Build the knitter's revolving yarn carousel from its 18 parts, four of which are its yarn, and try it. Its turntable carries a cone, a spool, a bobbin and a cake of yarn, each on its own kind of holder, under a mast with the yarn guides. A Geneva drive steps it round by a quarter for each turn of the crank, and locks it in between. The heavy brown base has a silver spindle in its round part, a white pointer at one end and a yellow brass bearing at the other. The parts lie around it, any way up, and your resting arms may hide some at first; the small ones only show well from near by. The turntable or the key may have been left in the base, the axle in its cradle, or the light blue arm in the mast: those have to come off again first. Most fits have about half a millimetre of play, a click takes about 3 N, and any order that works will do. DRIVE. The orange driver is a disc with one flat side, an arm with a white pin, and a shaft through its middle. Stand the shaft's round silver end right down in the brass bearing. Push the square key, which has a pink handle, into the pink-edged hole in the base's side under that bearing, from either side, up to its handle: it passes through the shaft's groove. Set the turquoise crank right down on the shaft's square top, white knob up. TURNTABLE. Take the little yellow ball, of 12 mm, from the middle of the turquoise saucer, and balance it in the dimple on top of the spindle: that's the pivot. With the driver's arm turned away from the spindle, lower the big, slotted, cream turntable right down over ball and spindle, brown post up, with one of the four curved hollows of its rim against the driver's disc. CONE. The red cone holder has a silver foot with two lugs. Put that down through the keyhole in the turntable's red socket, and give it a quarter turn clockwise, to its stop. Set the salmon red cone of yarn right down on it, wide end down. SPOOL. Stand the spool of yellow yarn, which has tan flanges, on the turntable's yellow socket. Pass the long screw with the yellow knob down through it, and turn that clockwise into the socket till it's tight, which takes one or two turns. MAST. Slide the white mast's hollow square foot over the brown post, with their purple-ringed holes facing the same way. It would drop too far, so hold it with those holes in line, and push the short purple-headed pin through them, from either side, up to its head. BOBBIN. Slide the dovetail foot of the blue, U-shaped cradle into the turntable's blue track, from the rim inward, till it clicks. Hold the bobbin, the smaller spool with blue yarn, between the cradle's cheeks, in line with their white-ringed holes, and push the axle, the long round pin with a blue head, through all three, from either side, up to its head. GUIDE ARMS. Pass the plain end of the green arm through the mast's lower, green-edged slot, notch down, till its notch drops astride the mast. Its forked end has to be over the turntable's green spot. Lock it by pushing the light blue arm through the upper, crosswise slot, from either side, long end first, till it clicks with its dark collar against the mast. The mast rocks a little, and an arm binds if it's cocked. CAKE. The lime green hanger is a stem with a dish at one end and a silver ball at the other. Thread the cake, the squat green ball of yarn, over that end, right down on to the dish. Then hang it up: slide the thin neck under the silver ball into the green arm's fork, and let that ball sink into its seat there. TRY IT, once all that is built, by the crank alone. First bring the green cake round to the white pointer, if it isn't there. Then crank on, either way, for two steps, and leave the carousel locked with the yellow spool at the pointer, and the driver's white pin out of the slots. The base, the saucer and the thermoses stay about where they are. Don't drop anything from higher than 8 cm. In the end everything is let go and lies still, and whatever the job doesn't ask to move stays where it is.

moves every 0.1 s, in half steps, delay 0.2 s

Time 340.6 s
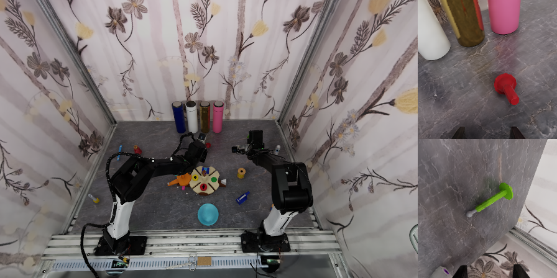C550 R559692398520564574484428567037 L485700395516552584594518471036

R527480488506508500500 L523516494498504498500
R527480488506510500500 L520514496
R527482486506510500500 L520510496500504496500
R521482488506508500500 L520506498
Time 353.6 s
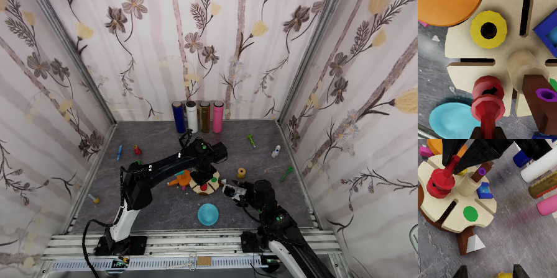C550 R522681334444545570534436569037 L494686340499600495577504563012

L496494504
L496494504
L496494502
L498492500
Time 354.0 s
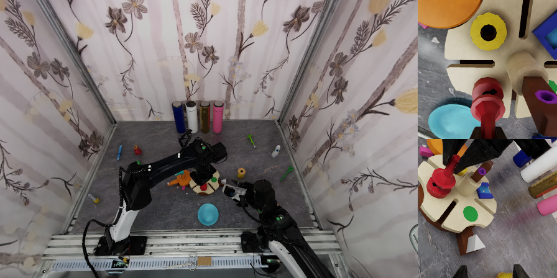C550 R522681334444545570534436569037 L494686340499600496577503563012

L500494500
hold
hold
hold
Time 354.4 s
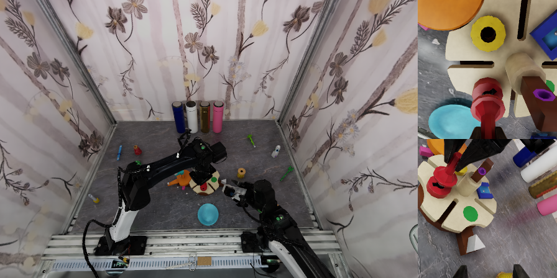C550 R522681334444545570534436569037 L494685340499600497577502563012

hold
L500502500
L500504500
L500506500
L500508500
L500510500
L502510500
L500512498
L500512498
L500512498502502500490
L502510500
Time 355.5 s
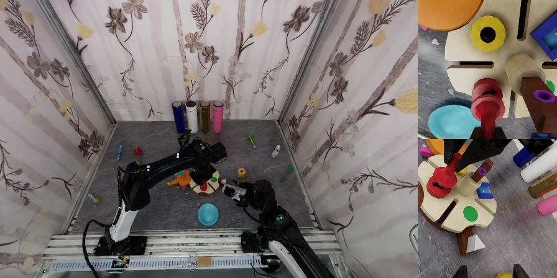C550 R522681334444545570534436569037 L494686340499600497577502563012

L502508500
L502506500
L502504500
L502504500502502500490
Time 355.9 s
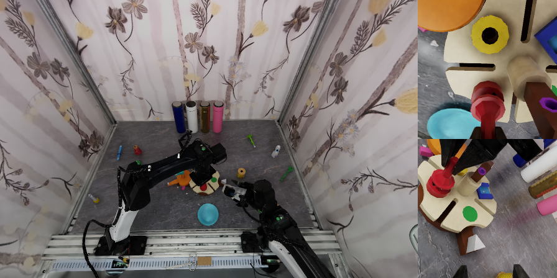C550 R522681334444545570534436569037 L494687340499600497577502563012

L502504500
L502506500
L502508500
L502508500
L502510500
L502512500
L502514500
L502516500
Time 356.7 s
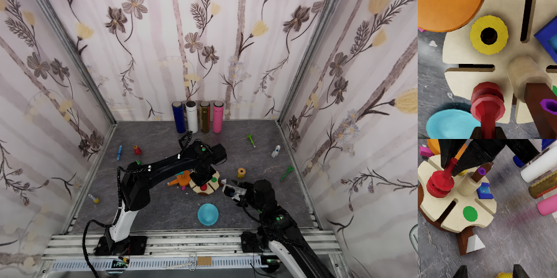C550 R522681334444545570534436569037 L494688340499600498577502563012

L502518500
L502520500
L502524500
L502524500
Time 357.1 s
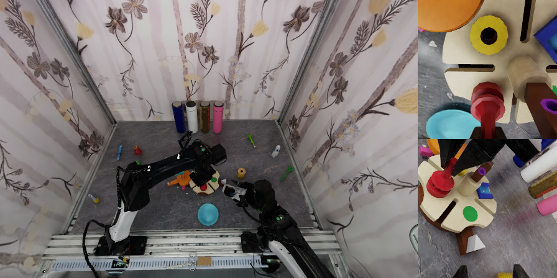C550 R522681334444545570534436569037 L494688340500600498578501563012

L502526500
L502524500
L502522500
L500522500
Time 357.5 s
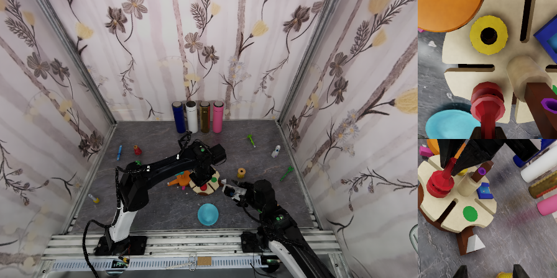C550 R522681334444545570534436569037 L494688340500600499578501563012

L502522500
L502522500
L502522500
L502522500
L500520500
L500500500500500500490
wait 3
L504498500500502502490
L504494500500504504490
L504494502500520504490
L502496502500536504490
L502504502500550504490
L502506504500558504490
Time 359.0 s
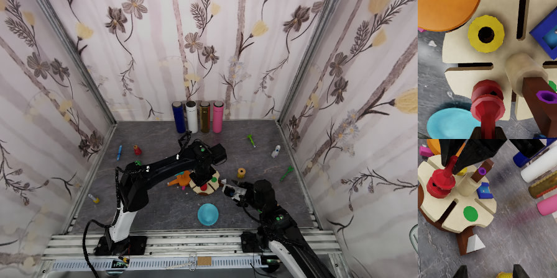C550 R522681334444545570534436569036 L494686340500600500580500560012

L502506504500562504490
L502506502500564502490
L502506504500564502490
L500506506500562502490
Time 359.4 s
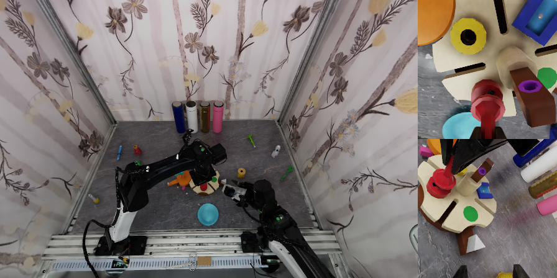C550 R522681334444545570534436569036 L493686339499600500592501539012

L500504504500562502490
L500506502500564502490
L500504502500564500490
L500504502500564500490
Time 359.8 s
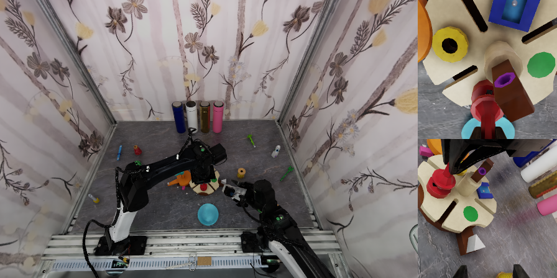C550 R522681334444545570534436569036 L492687338498600501599502511012

L502500502500562500490
L502496504500562498490
L500496502498562498490
L500496502498562498490
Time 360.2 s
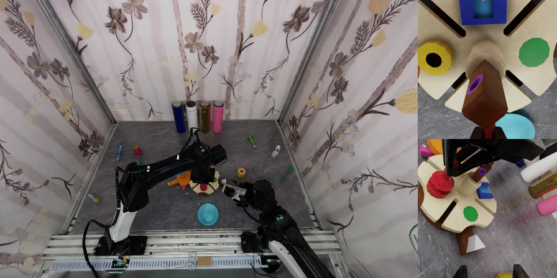C550 R522681334444545570534436569036 L491688338497600501598503482012

L500494502498562498490
L500496502498562498490
L500496502498562498490
L500496502498562498490
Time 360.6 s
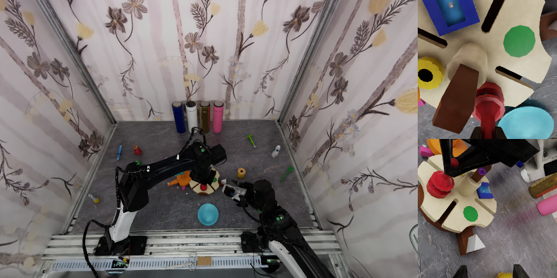C550 R522681334444545570534436569036 L490688338497600502589504455012

L500496502498560498490
L500496504498558498490
L500496504498542496490
L500494504498526496490
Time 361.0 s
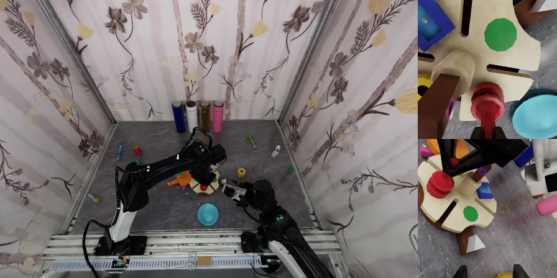C550 R522681334444545570534436569036 L489688339497600503573504432012

L500494504498514496490
L502492504498508496490
L502492504498504496490
L502492504
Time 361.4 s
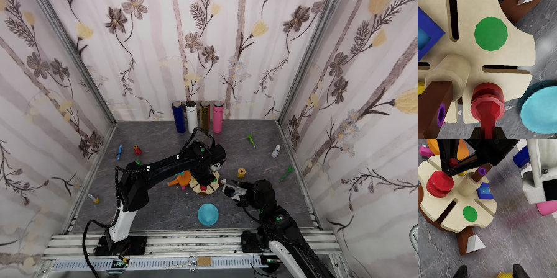C550 R522681334444545570534436569036 L488688339497600503564504423012

L502492504
L502492504
L502494502
L504494502
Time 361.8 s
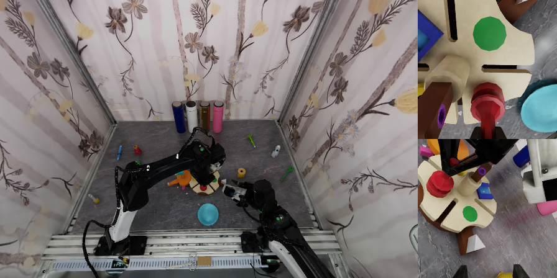C550 R522681334444545570534436569036 L488688339498600502563503422012

L504494502
L502494502
L502494502
L502496502
L502496502
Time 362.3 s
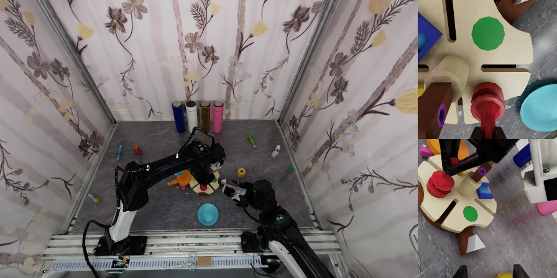C550 R522681334444545570534436569036 L488688339498600502563502422012

L502496500
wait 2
L502500500
L504504498502498500490
L506506499
L506506499
L506508499
L506510499
L506512500
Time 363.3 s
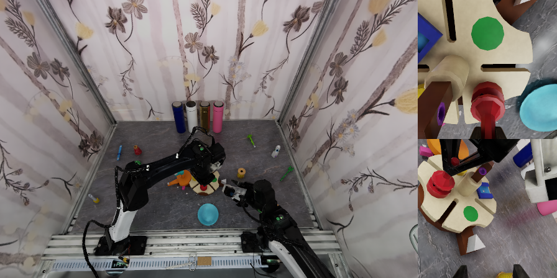C550 R522681334444545570534436569036 L488687339499600502563502422012

L506514500
L506516500
L506520500
L506522499
L506524499
L506524499
L504522498
L504516498
L504512498
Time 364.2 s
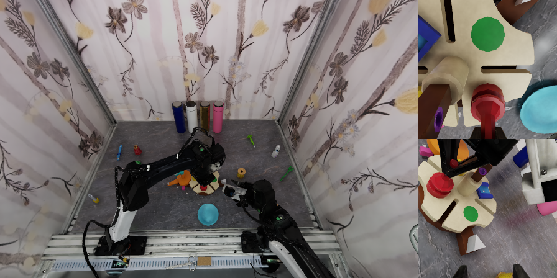C550 R522681334444545570534436569036 L488689339499600502563502422012

L504510498
L504510498
L504510498
L504510498
L504510500
L502508502
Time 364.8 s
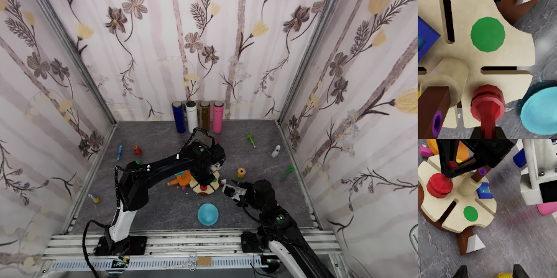C550 R522681334444545570534436569036 L488689339499600502563502423012

L502504502
L502504502
L502504502
L502504502
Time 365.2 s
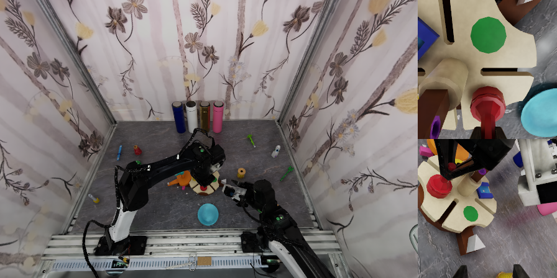C550 R522681334444545570534436569036 L488690339499600502564502423012

L502504502
L502504502
L502504502
L502502502
hold
L502502502
L502504502
L502502502
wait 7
L504504502502510500490
L504504502504518500490
L504504502504530500490
L502504502502538500490
L502504502502546500490
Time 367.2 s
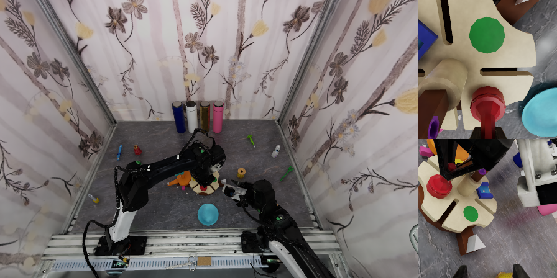C550 R522681334444545570534436569036 L488690339498600503561503421012

L504504500502552500490
L504504500500556500490
L504504500500558500490
L504504500500560500490
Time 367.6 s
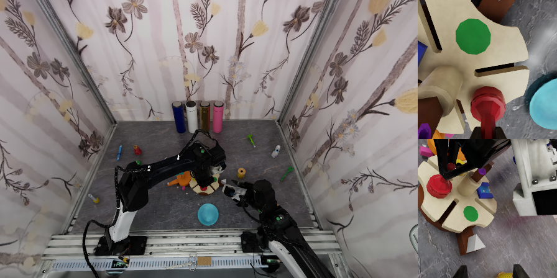C550 R522681334444545570534436569036 L488690340498600504545504411012

L504504498500560500490
L504504500500560500490
L504504500500558500490
L504504500500558500490
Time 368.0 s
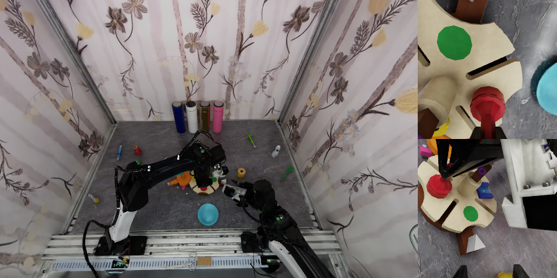C550 R522681334444545570534436569036 L487690340499600505520505402012

L504504502498558500490
L504504500498560500490
L504504500498560500490
L504504500498560500490
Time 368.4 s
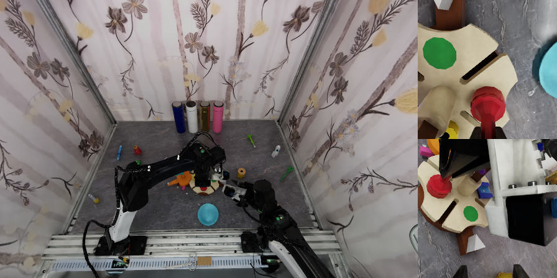C550 R522681334444545570534436569036 L487690341499600506495506400012

L504504500498558500490
L504504500498558500490
L504504500496558500490
L504504500496560500490
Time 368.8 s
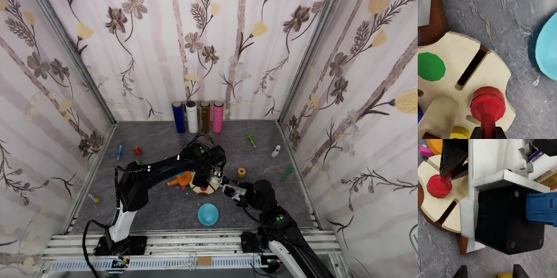C550 R522681334444545570534436569036 L487690342500600506469506405012

L504504500496560500490
L504504502496562500490
L504504502496562500490
L504504502496550500490
